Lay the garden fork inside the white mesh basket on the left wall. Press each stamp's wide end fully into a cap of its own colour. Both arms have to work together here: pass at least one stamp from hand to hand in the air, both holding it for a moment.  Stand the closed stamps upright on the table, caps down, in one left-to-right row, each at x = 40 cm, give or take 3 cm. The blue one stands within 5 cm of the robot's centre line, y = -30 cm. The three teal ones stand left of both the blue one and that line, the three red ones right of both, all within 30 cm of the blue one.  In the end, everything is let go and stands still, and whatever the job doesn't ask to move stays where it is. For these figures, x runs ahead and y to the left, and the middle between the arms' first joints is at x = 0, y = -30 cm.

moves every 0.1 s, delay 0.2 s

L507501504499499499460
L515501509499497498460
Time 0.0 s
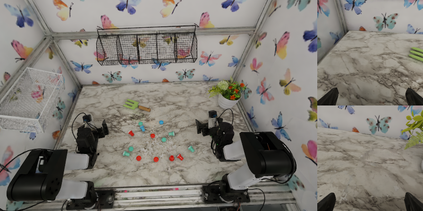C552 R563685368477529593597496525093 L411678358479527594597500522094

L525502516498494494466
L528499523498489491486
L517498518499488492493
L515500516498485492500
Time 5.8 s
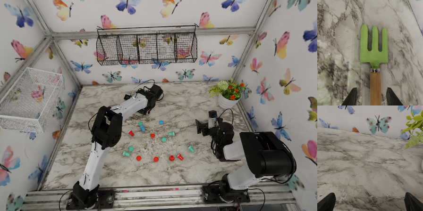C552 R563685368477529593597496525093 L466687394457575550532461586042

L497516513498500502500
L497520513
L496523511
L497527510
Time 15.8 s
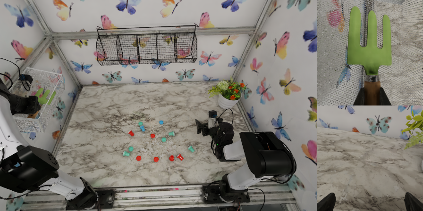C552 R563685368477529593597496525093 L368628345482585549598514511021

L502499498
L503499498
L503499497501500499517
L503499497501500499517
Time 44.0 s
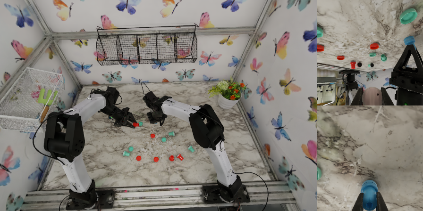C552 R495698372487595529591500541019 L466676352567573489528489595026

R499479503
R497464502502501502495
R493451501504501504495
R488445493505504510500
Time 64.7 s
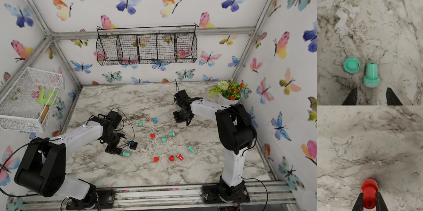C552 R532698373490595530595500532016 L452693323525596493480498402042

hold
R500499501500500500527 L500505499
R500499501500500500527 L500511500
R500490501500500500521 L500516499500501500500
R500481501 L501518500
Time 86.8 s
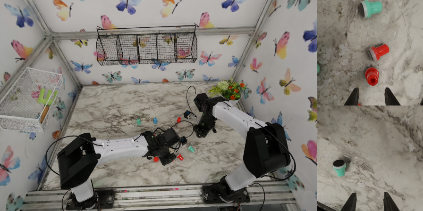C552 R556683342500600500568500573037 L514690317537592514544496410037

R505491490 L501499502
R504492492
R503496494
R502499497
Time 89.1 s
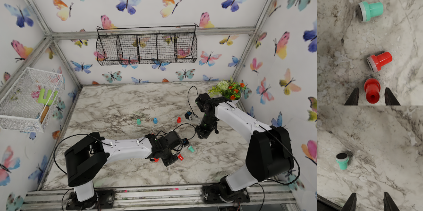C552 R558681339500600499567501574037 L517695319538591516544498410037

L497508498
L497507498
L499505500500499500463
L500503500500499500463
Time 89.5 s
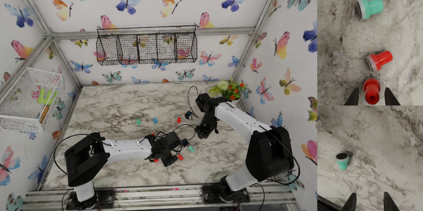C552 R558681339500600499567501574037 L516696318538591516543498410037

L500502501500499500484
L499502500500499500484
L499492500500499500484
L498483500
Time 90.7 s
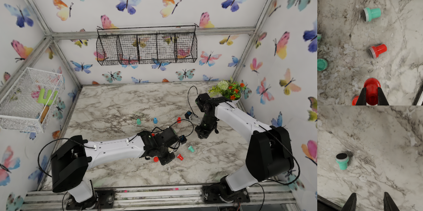C552 R558681339500600499567501574037 L512683317538591518546498411016

L467499500500495501490
L472502501500494500490
L480504502501494499490
L488504504502495497490
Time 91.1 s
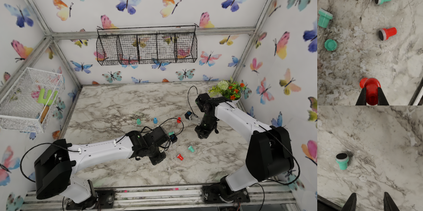C552 R558681339500600499567501574037 L501684316535592518550498413016

L495499505503496496490
L498496507503497495490
L499494507503497495490
L499495507503497495490
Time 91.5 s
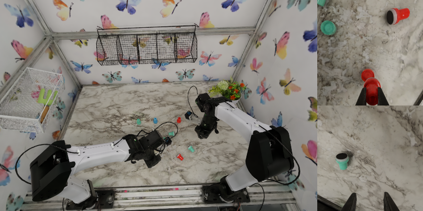C552 R558681339500600499567501574037 L496689315532593518553498416016

L499494506503498496490
L499494506503498496490
L499494506503498496490
L498496505502498496490
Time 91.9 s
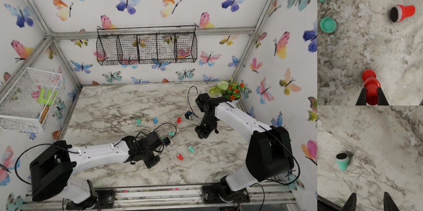C552 R558681339500600499567501574037 L495691315532593519555498416016

L499493505502499496490
L501491506502499496490
L502489505502499496490
L502489504502499497490
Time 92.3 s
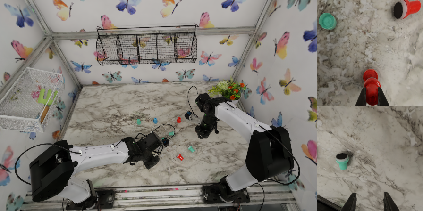C552 R558681339500600499567501574037 L494693316533592520555498417016

L501489504502499497490
L501489504502499497490
L501490503502500497490
L501493503
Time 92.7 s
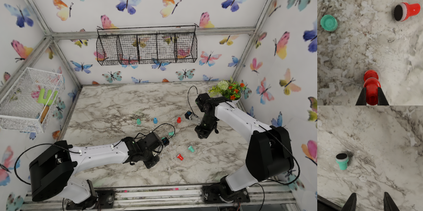C552 R558681340500600499567501574037 L494692316533592521556498417016

L500497502
hold
hold
hold
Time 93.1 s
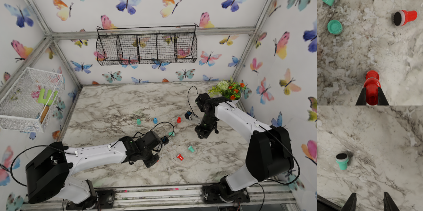C552 R558681340500600499567501574037 L494690317535591522556498417016

hold
L503506500
L505512500
L504512500
L502514499
L500512498
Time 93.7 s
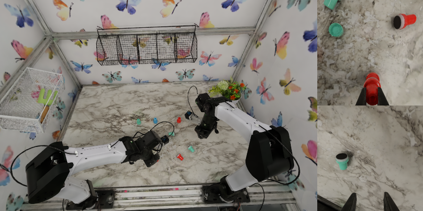C552 R558681340500600499567501574037 L495690318537590523556498417016

L500510498
L499510497498500503490
L498511497498500503490
L498510497498500503490
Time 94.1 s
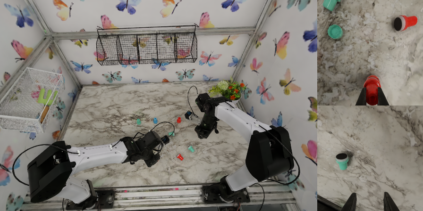C552 R558681340500600499567501574037 L496691318537590523556498417016

L499506498
L500503498
L500502499
L500502499
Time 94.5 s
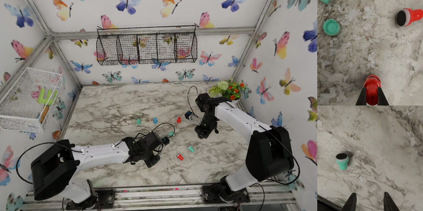C552 R558681340500600499567501574037 L495693318535591522556498417016

L499503499
L499505499
L499508499
L500509500
L501509500
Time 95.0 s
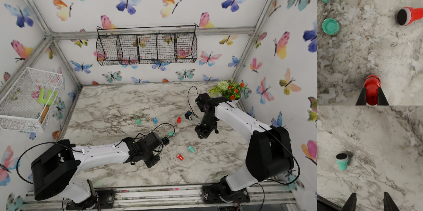C552 R558681340500600499567501574037 L495694317535591522556498417016

L500509500
L500508500
L499508499
L498508498
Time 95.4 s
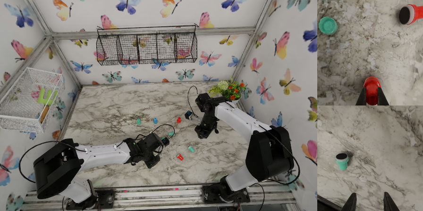C552 R558681340500600499567501574037 L496696318535591522556498417016

L497498498
L496489497
L497475501
L499461506
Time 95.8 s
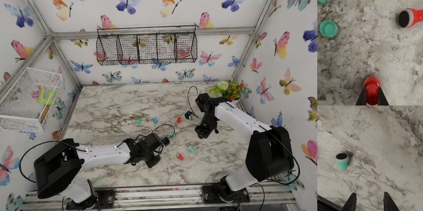C552 R558681340500600499567501574037 L496696318537590523556498417016

L503459507
R498501493500500500512 L506462517
R496501487500500500512 L506471525
R496502484500500500507 L506478527
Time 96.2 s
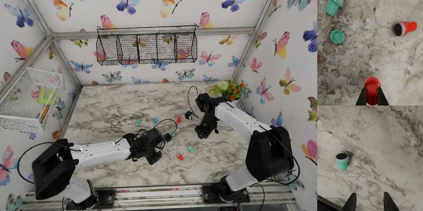C552 R558681340500600499567501574039 L498688320536591523557498418016

R493502474 L510488530
R491502468 L511495529498503502490
R491502469 L510497526498503502490
R490503469 L512496529498503501490
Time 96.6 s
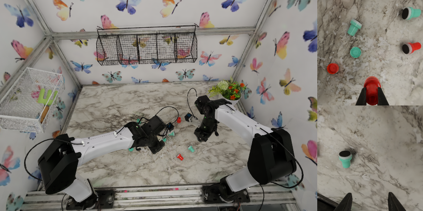C552 R557681335501600499568500574048 L501682331535590525558500419016

R488504468 L514494532498503500490
R490505472 L512495526498503500490
R486506475 L512496527
R482508476 L512497528498503500490
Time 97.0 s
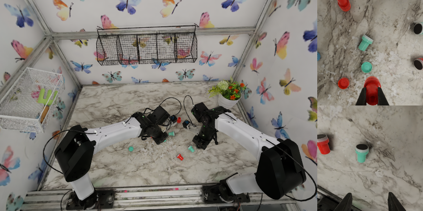C552 R554682326501600499566500575048 L505682342534591525558500419016

R485507481 L511496522498502500490
R483508487 L510497524
R479509493501503500500 L510497524497502500490
R473512497 L514497531498502500490
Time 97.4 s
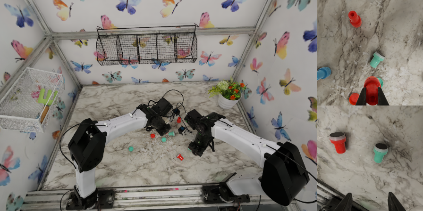C552 R549683320501600499566500575048 L508682352534591525558500418016

R473514501 L513498533498502500490
R474512507500503501500 L511501529497502501490
R473507511502503502500 L510503526497502501490
R473506510502502502500 L508506522496502501490
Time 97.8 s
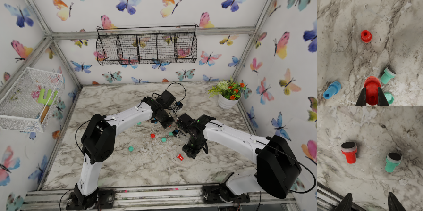C552 R542687319503600497566500575048 L513681363535590525558501418016

R475507507 L507509520496502501490
R477508503 L505514516496502501490
R479509501 L504517513496502501490
R481509499 L502519508497502501490
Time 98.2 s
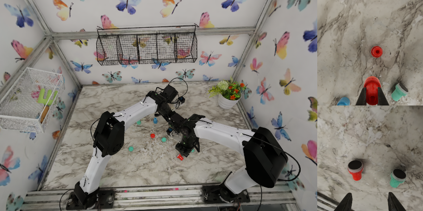C552 R535690321503600498567500574048 L517683373535590525558500418016

R483509498 L502518505497502500490
R488505498 L501511502
R489504497 L502510503
R491504496 L502510503
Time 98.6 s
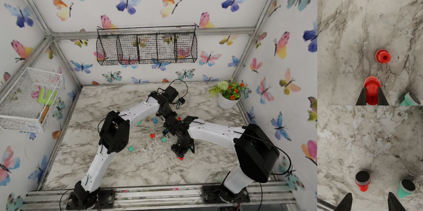C552 R530693321503600498567500574048 L517690375533592523557500418016

R491505496 L501512502
R494504496 L500515501
R496503497 L500515500
R497502497 L500514501
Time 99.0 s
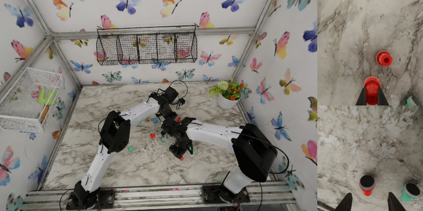C552 R528693321502600499568500574048 L518691376534591523557500418016

R497502496 L500514500
R498502496 L500514501
R498502497 L500512501
R500502498 L500509501
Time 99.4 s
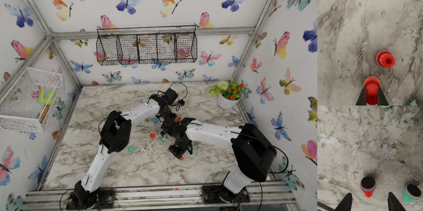C552 R527694320502600499568500573048 L518694376534591523557500418016

R501502498 L500507500
R501502498 L500506500
R501502498 L499506500
R502502498 L499506499
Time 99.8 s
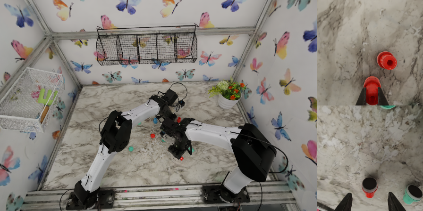C552 R527694320501600499568500574048 L518695376534591523557500418016

R502502498 L499505499
R502501499 L499504499
L500503499
L500503499
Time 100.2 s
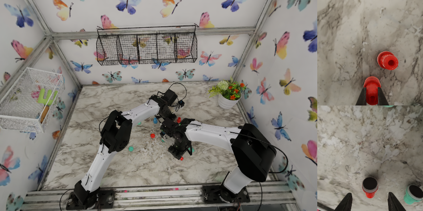C552 R527694320502600499568500574048 L518696376535591522556499417016

L500502499
L500502499
L500502499
L500502499
L500502499
L500502499
L500502499
L500502499
L500502499
L500502499
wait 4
R500507500 L499501499500500500527
R501515500500499500500 L499501499500500500527
R501522500 L499492499500500500521
R499525501 L500477500
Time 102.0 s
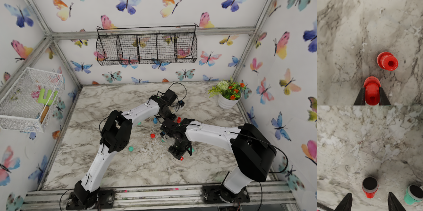C552 R527695320502600499568500574048 L518697376535591521556498417030

R496517503 L495457500503500499495
R495509504502499503500 L491444499505500498495
R495503505503499503500 L491446500506500498500
R496502503 L480445497511501498500
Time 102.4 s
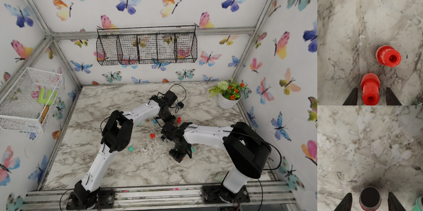C552 R528701319504600498568499574048 L516699374532593518556496417039

R497501502 L468447495515502499500
R498500502 L467453496516501499500
L469455503521502498500
L469460506525503498500
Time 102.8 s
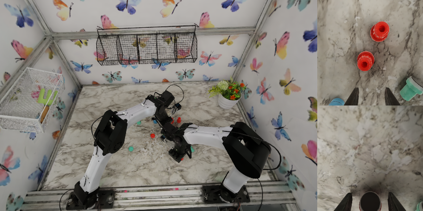C552 R528702319502600499567500574048 L509694368529594517554498416037

L474465506523503499500
R500500500 L474463508525503499500
L473462510528503498500
L477464509523502498500
